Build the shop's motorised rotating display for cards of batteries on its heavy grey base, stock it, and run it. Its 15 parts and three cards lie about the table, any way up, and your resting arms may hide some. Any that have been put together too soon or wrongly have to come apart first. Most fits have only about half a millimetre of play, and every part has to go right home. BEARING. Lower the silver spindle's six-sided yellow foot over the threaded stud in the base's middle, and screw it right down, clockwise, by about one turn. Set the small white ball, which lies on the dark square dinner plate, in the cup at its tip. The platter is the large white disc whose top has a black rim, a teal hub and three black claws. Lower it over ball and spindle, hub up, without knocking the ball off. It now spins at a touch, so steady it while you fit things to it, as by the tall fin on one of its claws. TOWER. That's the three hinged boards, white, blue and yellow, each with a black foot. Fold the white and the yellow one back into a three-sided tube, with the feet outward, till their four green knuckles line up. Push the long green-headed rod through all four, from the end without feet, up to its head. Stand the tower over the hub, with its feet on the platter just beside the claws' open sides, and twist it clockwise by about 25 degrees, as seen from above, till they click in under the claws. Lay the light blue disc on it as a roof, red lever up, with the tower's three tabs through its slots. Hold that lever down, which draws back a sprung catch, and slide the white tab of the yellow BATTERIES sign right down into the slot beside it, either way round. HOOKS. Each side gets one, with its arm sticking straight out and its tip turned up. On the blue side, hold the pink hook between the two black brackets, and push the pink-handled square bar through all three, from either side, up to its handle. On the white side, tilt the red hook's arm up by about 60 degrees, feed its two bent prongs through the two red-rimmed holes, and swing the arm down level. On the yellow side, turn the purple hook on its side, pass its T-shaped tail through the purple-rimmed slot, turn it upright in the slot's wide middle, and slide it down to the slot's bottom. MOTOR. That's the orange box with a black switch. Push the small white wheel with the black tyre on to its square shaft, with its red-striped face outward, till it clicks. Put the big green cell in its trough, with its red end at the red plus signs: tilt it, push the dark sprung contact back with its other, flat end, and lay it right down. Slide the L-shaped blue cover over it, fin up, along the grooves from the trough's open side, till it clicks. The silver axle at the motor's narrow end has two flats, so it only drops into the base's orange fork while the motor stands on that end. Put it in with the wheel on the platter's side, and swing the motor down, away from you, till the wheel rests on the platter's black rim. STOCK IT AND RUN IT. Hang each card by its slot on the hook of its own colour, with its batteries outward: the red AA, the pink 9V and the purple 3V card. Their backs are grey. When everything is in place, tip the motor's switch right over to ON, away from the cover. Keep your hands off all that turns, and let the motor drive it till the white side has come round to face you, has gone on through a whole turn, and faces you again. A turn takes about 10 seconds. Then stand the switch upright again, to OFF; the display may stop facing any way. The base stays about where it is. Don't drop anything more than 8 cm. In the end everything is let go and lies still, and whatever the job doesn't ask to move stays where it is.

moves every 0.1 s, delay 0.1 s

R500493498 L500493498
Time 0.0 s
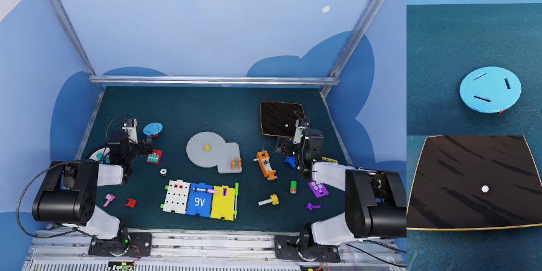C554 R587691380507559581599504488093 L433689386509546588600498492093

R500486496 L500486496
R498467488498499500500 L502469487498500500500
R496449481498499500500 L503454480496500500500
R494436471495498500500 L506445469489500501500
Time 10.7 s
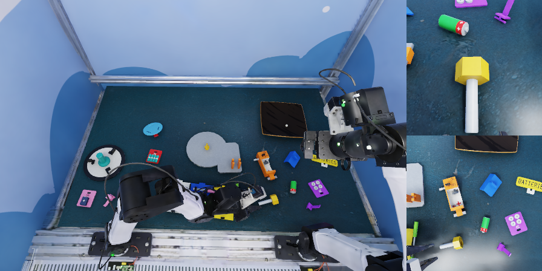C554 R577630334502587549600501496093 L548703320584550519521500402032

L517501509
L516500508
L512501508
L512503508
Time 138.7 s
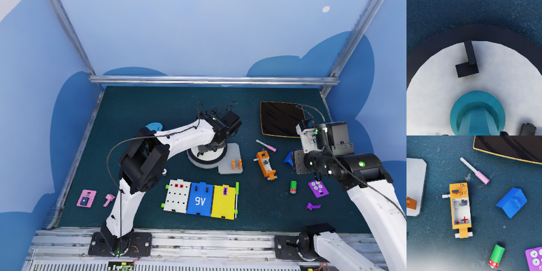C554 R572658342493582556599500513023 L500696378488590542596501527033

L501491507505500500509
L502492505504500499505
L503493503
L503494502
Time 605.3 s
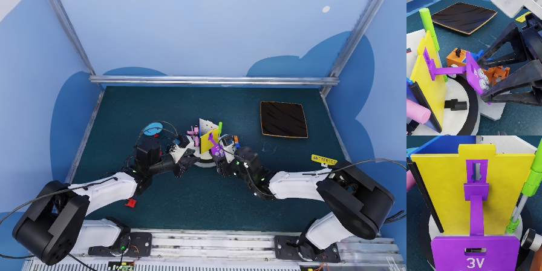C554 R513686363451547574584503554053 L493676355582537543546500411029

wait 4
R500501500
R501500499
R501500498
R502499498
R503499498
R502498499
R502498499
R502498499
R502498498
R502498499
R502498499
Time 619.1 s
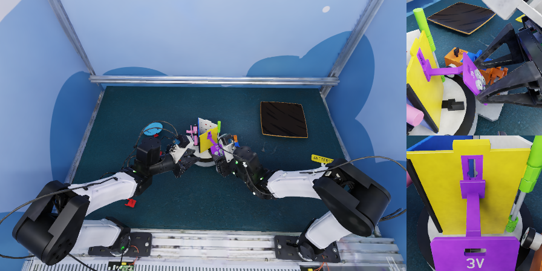C554 R512686364452547574585503553053 L493676355582537543546500411029

R502498497
R501497498
R500497498
R500497499
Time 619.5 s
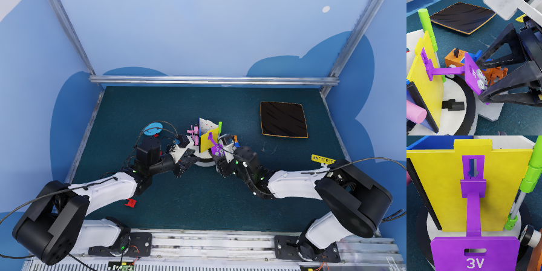C554 R513686363452548574585503553053 L493676355582537543546500411029

R500498499
hold
hold
hold
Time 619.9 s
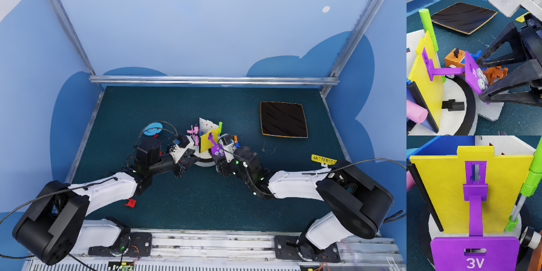C554 R513686363452547574585503552053 L493676355582537543546500411029

hold
hold
R501500500
R501500501
R501499502
R501499502
R501499503
R501499503
R501499502
R500499502
R500499502
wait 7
R499499500
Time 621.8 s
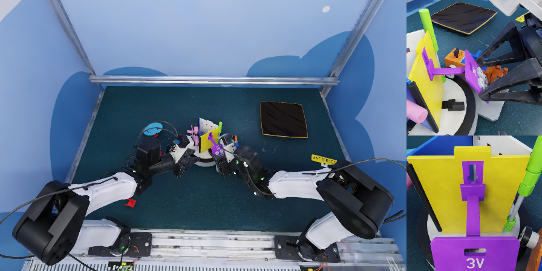C554 R513686363452547574585503552053 L493676355582537543546500411029

R498499500
R498499500
R497499500
R497500501
R497500502
R498501503
R498502503
R498503502
R498505501
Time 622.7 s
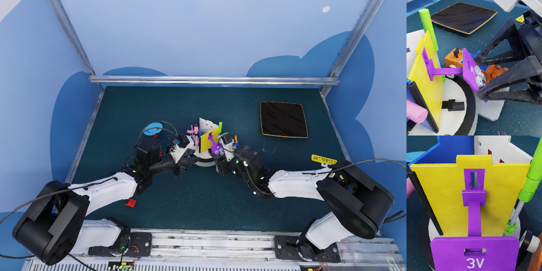C554 R512685364452546575585503553053 L493676355582537543546500411029

R499506501
R499506501
R499505501
R500504500
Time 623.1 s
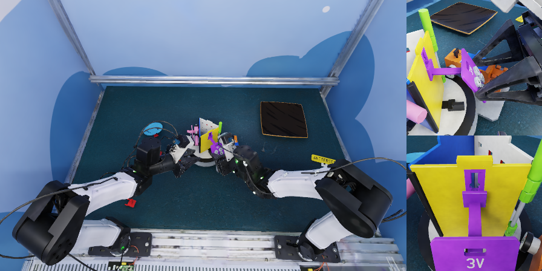C554 R512685364452546575585504553053 L493676355582537543546500411029

R500504500
R501505500
R501505500
R501505499
R501505499
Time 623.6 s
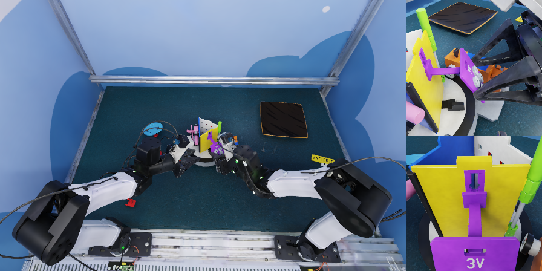C554 R512684365452545575585504553053 L493676355582537543546500411029

R501505499
R501505499
R501505499
R501505499
R501505498
R501505498
R501505496
R501504495
R502505495
R502505495
R503505495
R503505495
R503505495
R503505495
R503505495
R503505495
R503505495
R503505496
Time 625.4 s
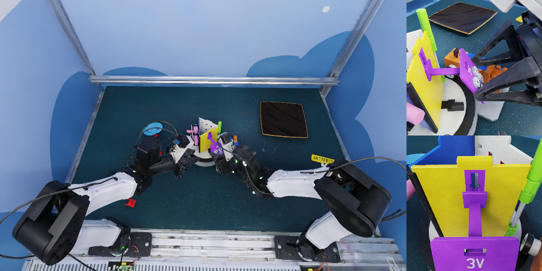C554 R512685364452545575585503553053 L493676355582537543546500411029

R502504497
R502502498
hold
hold
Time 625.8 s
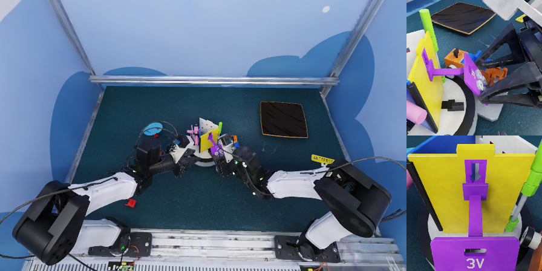C554 R512686364453547574585503553053 L493676355582537543546500411029

hold
hold
R499497501
R497493502502499502490
R497493502502499502490
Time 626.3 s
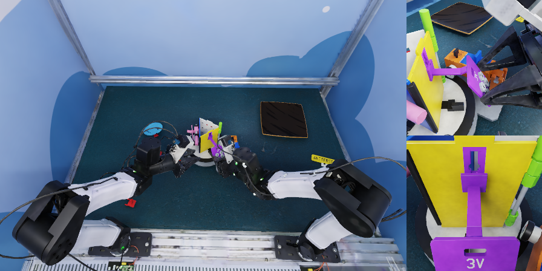C554 R513688363453549574585502552053 L493676355582537543546500411029

R497493502502499502490
R498493503
R498494503
R498494503
R498495502
R499496502
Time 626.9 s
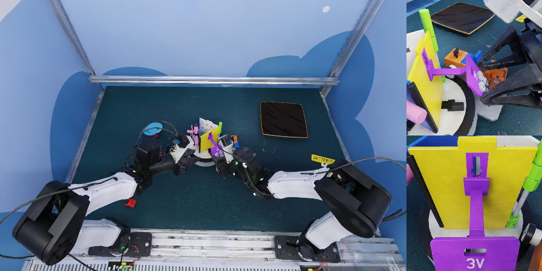C554 R513687363452548574585503553053 L493676355582537543546500411029

R499497502
R499498501
hold
hold
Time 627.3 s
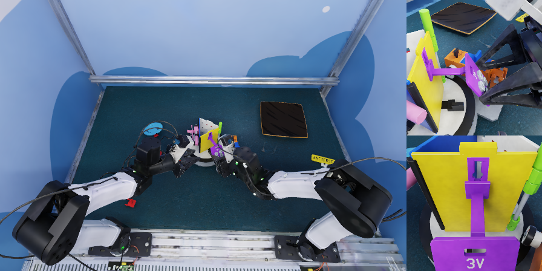C554 R512686363452547574585503553053 L493676355582537543546500411029

R500499502
R501499502
R501499503
R501499504500501500490
R501499504
R500499504
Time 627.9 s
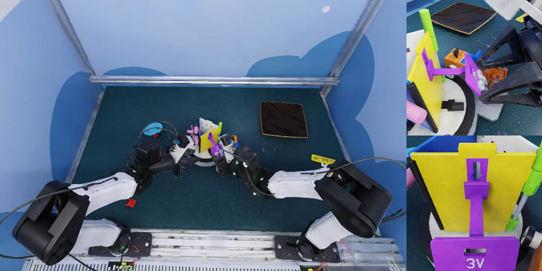C554 R512686363452547574585503553053 L493676355582537543546500411029

R500500503
R501501503
R501501503
R501502503
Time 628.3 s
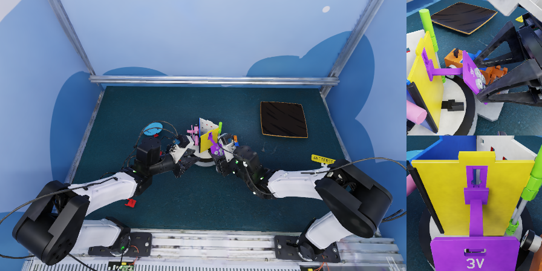C554 R512685364452546574585503553053 L493676355582537543546500411029

R500502502
R500503502
R500503502
R500503501
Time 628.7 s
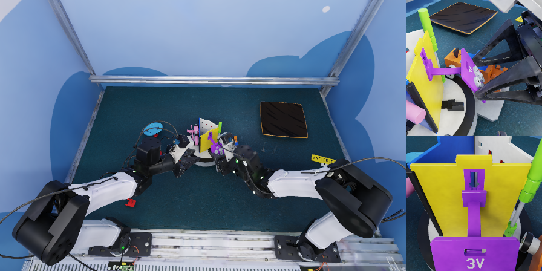C554 R512685365452546575585503553053 L493676355582537543546500411029

R500504501
R500503501
R500503501
R500503501
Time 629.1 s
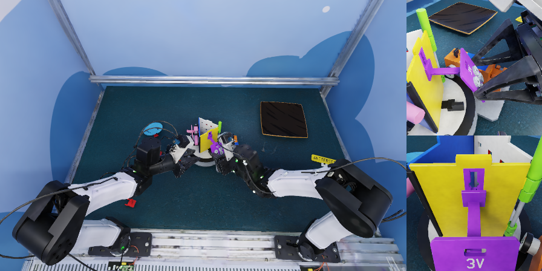C554 R512685365452546574585503553053 L493676355582537543546500411029

R501504500
R501503500
R501503500
R501503500
R501504500
R501503500
R501503500
R501503500
R501503499
R501503499
R501504499
R501504498
R501504498
R500505497
R500505496
R500505496
R500506495
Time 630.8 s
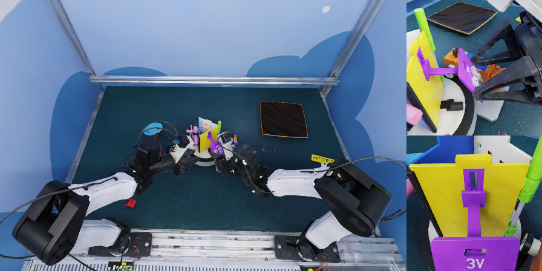C554 R512685365452546575585503553053 L493676355582537543546500411029

R500506495
R501506495
R502507496
R502507496
R502507496
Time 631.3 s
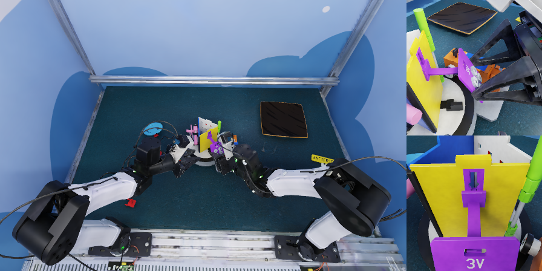C554 R512685365452545575585503553053 L493676355582537543546500411029

R502507495
R502507495
R502507495
R503507495
R503507496
R503507496
R503506496
R503506496
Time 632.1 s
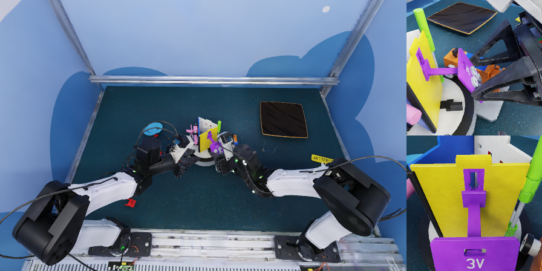C554 R512685365451545575585503553053 L493676355582537543546500411029

R502506496
R502505497
R501503498
hold
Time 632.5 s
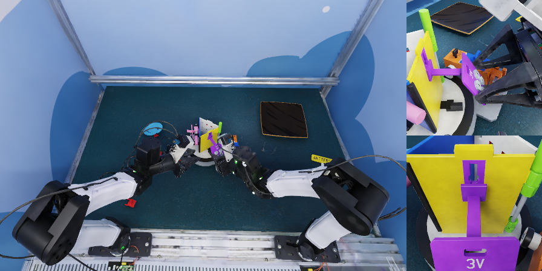C554 R512687364452547574585503553053 L493676355582537543546500411029

hold
hold
hold
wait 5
R499499500
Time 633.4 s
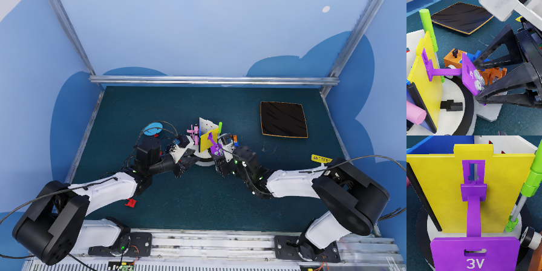C554 R512687364452547574585503553053 L493676355582537543546500411029

R498499501
R498500502
R497500502501501500490
R496500503502501501490
R496501504503501502490
R495501505505501504490
R495502506507501505490
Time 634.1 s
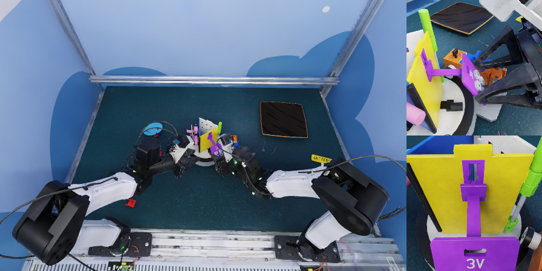C554 R512687364453546575585503552053 L493676355582537543546500411029

R495502506509501506490
R496502506509500506490
R496501506509500505490
R497500506508500504490
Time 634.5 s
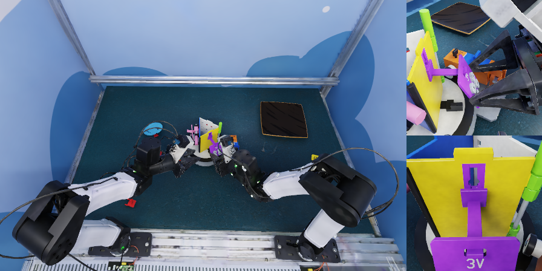C554 R511687366451539578586504551053 L493676355582537543546500411029

R498500507506500503490
R498500508505501502490
R498500509504500501490
R497500509503500500490
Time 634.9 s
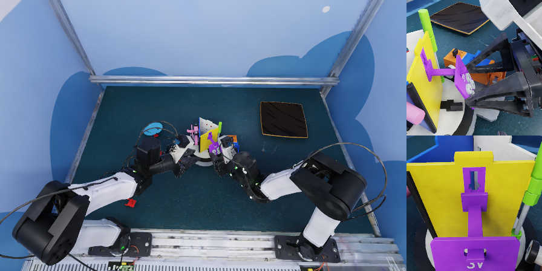C554 R510688367451534580586504551053 L493676355582537543546500411029

R496500510
R494500511
R494500511
R494500511
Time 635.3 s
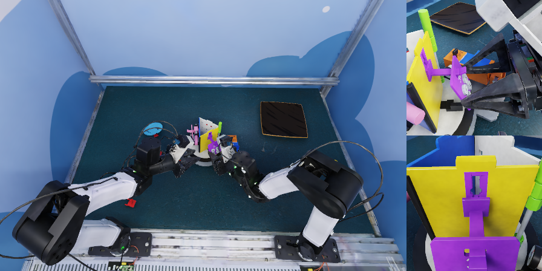C554 R509688368450533580586504551053 L493676355582537543546500411029

R495500509
R496500509
R497500507
R497500507
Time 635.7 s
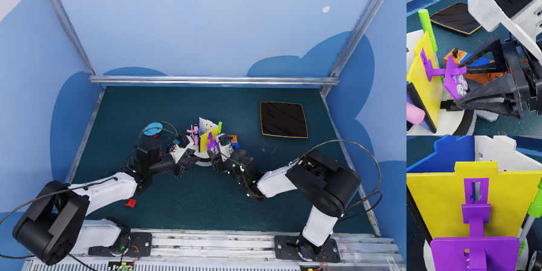C554 R508688369451533580586504551053 L493676355582537543546500411029

R497500506
R497500506
R498500505
R499500503
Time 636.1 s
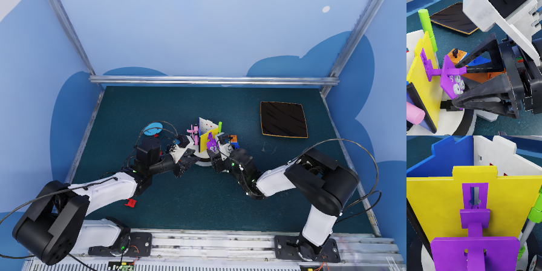C554 R508687370451533581586503551053 L493676355582537543546500411029

R500500501
hold
hold
hold
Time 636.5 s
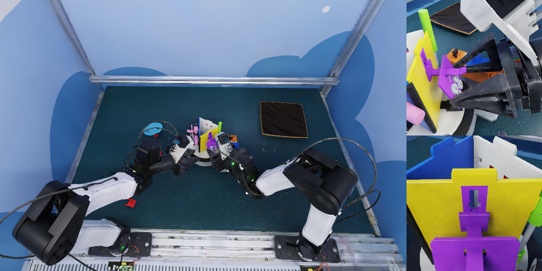C554 R508687371451532581586502551053 L493676355582537543546500411029

hold
R500501499
R499501499
R499501498
R498501498499500500514
R498501497499500500507
R498501498499500500514
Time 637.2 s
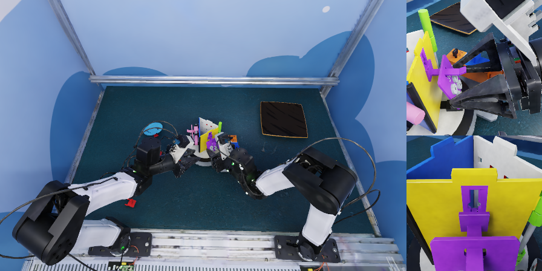C554 R508688371451533581586502551059 L493676355582537543546500411029

R497497499500500501507
R497494500501500502505
R497493500
R499491498502500503500
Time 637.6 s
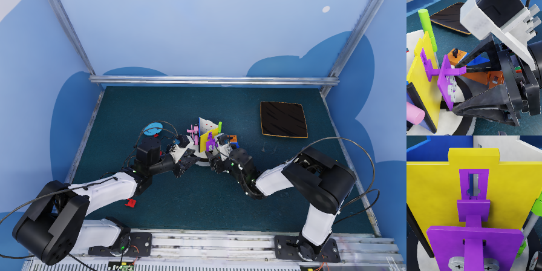C554 R508690371451535580586502551069 L493676355582537543546500411029

R500490495
R505488489
R509486484
R507483486502500503500
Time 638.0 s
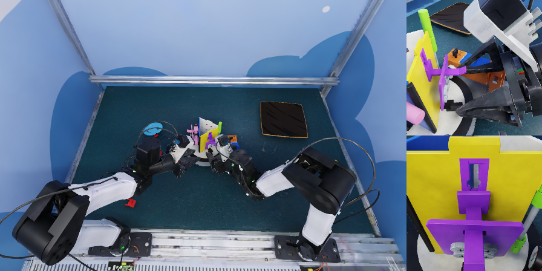C554 R509691369451536579586501552069 L493676355582537543546500411029

R506480489503501504500
R506484490502501503500
R508489488
R508489489
